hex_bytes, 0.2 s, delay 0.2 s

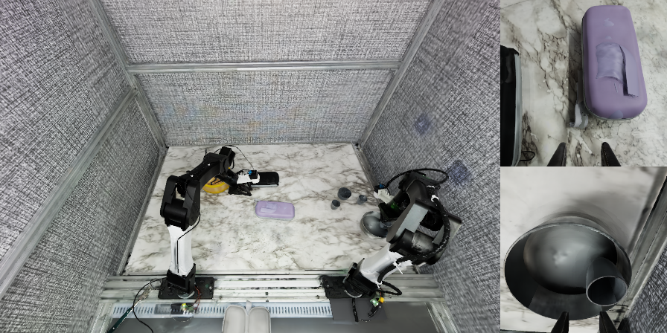R 535 798 372, 3 100 -3, 99 -3 16, 23. L -21 787 508, 68 72 -11, -13 -3 -99, 26. Camera 885, -2 77 64, 100 2 0

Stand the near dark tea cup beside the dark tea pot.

8017FA800800800800C05800800800800800800B72
